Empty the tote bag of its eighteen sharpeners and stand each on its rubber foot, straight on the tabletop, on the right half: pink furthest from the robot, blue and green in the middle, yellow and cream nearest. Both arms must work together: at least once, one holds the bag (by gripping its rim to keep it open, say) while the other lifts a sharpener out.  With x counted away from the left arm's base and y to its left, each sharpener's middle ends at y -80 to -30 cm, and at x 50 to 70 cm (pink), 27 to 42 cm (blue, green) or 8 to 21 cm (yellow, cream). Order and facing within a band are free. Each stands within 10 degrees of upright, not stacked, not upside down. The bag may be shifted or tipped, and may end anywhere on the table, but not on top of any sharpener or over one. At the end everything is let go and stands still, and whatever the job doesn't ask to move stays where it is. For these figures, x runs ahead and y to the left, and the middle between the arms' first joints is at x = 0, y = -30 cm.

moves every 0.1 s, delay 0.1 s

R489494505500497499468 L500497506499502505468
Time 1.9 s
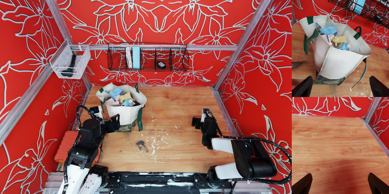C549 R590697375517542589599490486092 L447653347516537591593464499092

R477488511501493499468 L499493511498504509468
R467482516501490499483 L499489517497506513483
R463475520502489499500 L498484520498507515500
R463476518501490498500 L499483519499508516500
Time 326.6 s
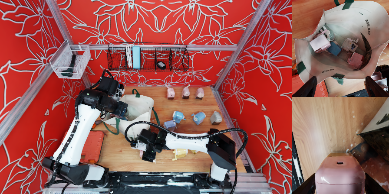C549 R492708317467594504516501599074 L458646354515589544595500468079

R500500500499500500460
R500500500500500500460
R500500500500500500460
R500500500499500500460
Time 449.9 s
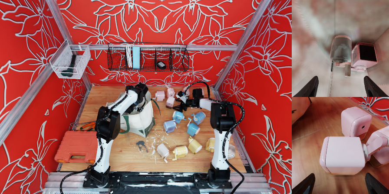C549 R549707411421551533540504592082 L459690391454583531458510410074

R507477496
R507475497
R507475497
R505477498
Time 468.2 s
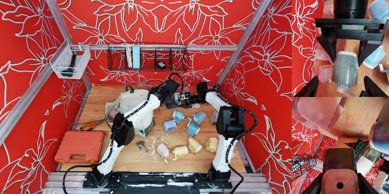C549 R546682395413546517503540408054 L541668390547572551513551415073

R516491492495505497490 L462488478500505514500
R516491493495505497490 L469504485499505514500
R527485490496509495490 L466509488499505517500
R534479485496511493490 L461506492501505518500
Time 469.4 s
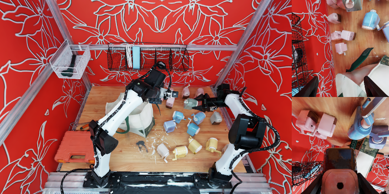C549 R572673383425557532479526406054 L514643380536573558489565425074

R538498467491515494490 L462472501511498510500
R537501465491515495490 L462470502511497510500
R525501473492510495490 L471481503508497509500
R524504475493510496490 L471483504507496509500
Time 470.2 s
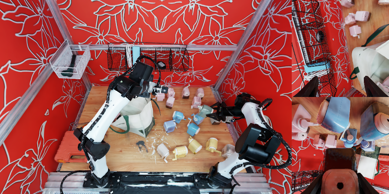C549 R593674369437565543455515412054 L496624380526562574484578440074

R521514477492509496490 L463488506507492511500
R523518475491510496490 L458489508507490513500
R527521475490511496490 L453498512505488517500
R527523477491510496490 L452508514503487520500
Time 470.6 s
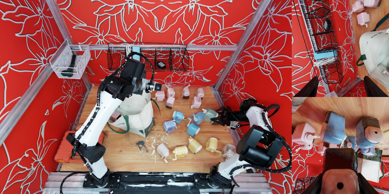C549 R600678364442569544447509416054 L486616380517556581482583447074

R520519482493507496490 L461515514501489518500
R518521485493506497490 L467529515497490519500
R517523488494505497490 L471535518495491519500
R517524488493505497490 L474536518494492517500
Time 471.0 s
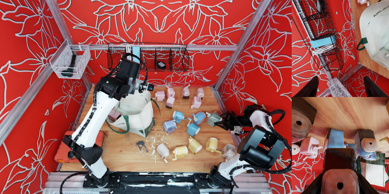C549 R606684359447572545440505421054 L474619383501557582475580445074

R517528488493505498490 L476540518493493517500
R516529489493504498490 L479545517491494516500
R516529489493504498490 L481550517490494517500
R513530491494503498490 L482552515488495516500
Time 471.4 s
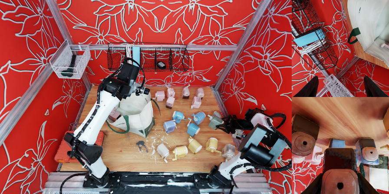C549 R611690357449573545435502424054 L467629386489561578467572439074

R510530492495502498490 L483556515487495516500
R507528492495501498490 L485557514487496515500
R505525493496500497490 L484559511486496515500
R504523494497500497490 L484559508485497515500
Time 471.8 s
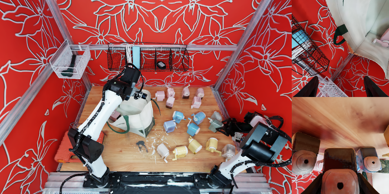C549 R613698356450574544433499426054 L463641388479567571461561431074

R503520494497500497490 L485552507486497514500
R503515494497500498490 L484554504486498514500
R503511494497500498490 L483557501485498514500
R502508493496500498490 L483552500486498513500
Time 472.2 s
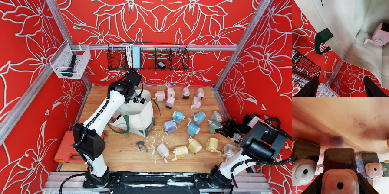C549 R614701357451575544433500426054 L460653388472572563456549424074

R501507492496500499490 L483553499485498513500
R501507491496500499490 L482554497484498513500
R500507492496500499490 L483549496485498512500
R500506492496500500490 L482552493484499512500
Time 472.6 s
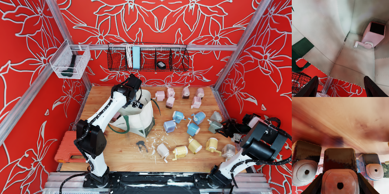C549 R614702356452575544433501426054 L457664387465576555454537419074

R500504495497499500490 L481554489483499512500
R500502496 L482548489485499512500
R499504497 L481550487483499512500
R499506499 L480552485482499512500
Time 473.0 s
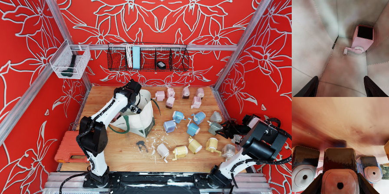C549 R614704355452577542433499425054 L453675385460579546452524416074

R499506500 L481545486484499511500
R499509500 L481545485484500511500
R501511502 L482542484484500511500
R501510503 L484535486487500510500
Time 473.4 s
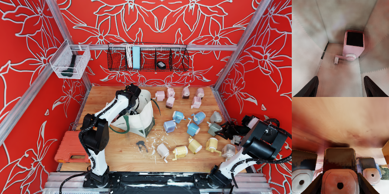C549 R614706354451577541434497425054 L450684382456582538451513414074

R502509503 L486528489489500509500
R502508502501500499522 L488521492491500508500
R502507502500500499522 L489518493492499507500
R502507501500501499520 L489518493492499507500
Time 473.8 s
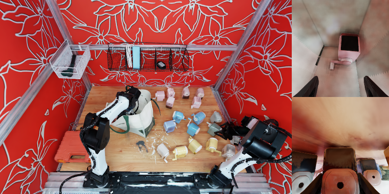C549 R614707354450576542434498425065 L449687381454582535450509414074

R502504501 L489518493492499507500
R501503501 L490515492493499506500
R502502501 L493509492495500504500
R501502501 L496504494497500502500
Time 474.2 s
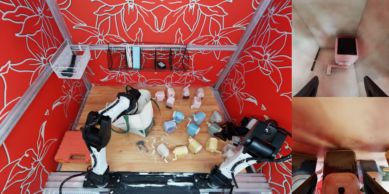C549 R614708355451576542434498425075 L447691380451581531450503413074

L498501497
hold
hold
R502495498
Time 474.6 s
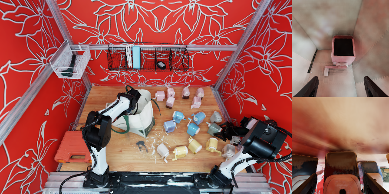C549 R614708355452577542433499426075 L447692379450581530450501413074

R503491497
R506481494
R510471492
R511464492
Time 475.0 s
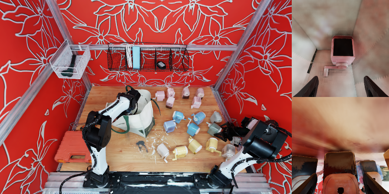C549 R615707353451577542432497427075 L447692379450581529450501413074

R509463492502498498500
R505468491501497499500
R502473492
R501479493
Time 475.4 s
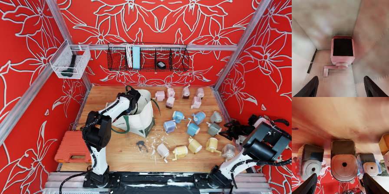C549 R619699352452577543432498427075 L447692379450581529450501413074

R501481494
R501481495
R503480496
R503480497502498498500
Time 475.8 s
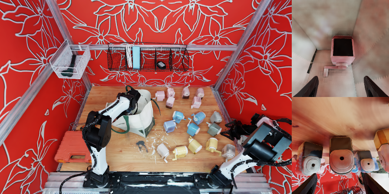C549 R619697351451577541432496426075 L447692379450581529450501413074

R503480496502499498500
R503481496502499498500
R503483497502499498500
R503486499502499498500
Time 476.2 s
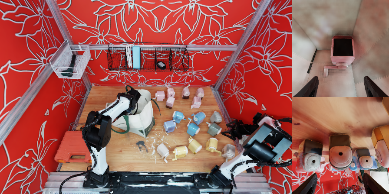C549 R619694350450577541433495426075 L447692379450581529450501413074

R503488500503499497500
R504488501503499497500
R504488501503499497500
R504490501503499497500
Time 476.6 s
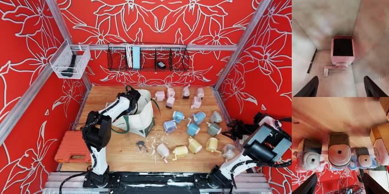C549 R619693349450577540433495426075 L447692379450581529450501413074

R504493501503499497500
R503496501
R502499502
R502500502
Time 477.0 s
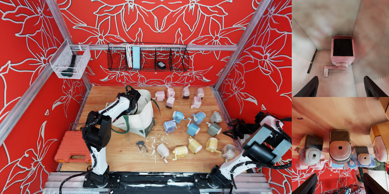C549 R620691349451577541434498425075 L447692379450581529450501413074

R502500502
R502500502
R502500502
R502500502
R502500502
R502500502
R502500501
R502500501 L497506502499500500500
R502500502 L494511503498500499500
R502500501 L490520505
R502500501 L489526508
R502500501 L490528510
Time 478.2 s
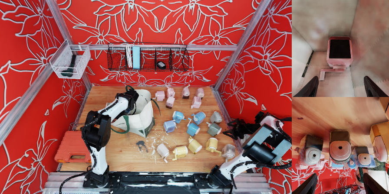C549 R620691349451577541434498425075 L444695379450582527451499413074

R502500501 L492527512
R501500501 L495521512
L497518511
L498516510
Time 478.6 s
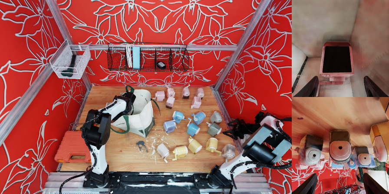C549 R620691349451577541434498425075 L440701380450582526451498413074

L497516508
L497516507
L498513506
L499512506
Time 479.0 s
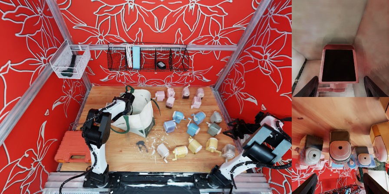C549 R620691349451577541434498425075 L439704382450582527451499413074

L498513506
L497515505
L497514504
L499511504
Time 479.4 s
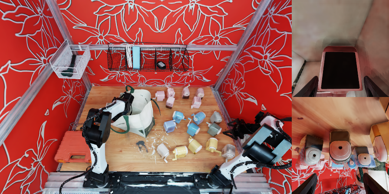C549 R620691349451577541434498425075 L438706383450582528451499413074

L501508504
L502507503
L501507503
L501507502
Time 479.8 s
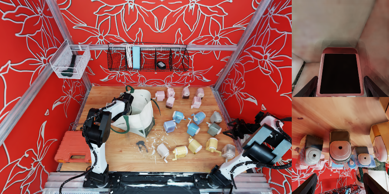C549 R620691349451577541434498425075 L437707383450582528451500413074

L501506502
L501503502
hold
hold
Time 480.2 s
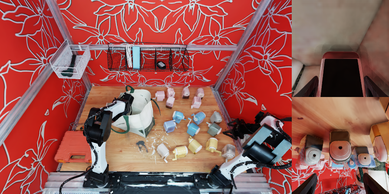C549 R620691349451577541434498425075 L438708383450582527450499413074

hold
hold
L501499500500500500460
L501499500500500500460
L501499500500500500460
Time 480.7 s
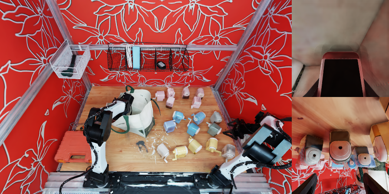C549 R620691349451577541434498425075 L438708383450582527450499413055

L500499500500500500460
L500499500500500500460
hold
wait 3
R498498502501500500513 L506495497
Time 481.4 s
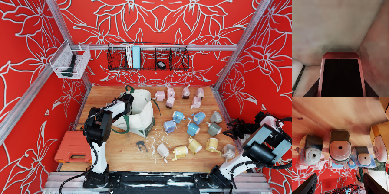C549 R620691349451577541434498425075 L438708383450582527450499413055

R496495503502499500513 L512491493
R493491505504497499507 L519483491500500497490
R488488507505496499500 L526475490501499494490
R483485508506494499500 L528464493501499487490
